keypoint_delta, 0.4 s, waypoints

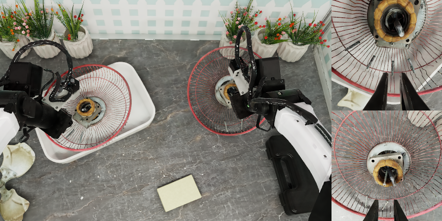R 229 753 398, -9 86 50, 91 -13 39, 21. L -251 746 320, 23 94 25, 82 -4 -57, 14. Camera 867, 2 90 43, 100 -2 0

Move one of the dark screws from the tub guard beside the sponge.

R500500500504499502496501498 L499509497508500485500504490
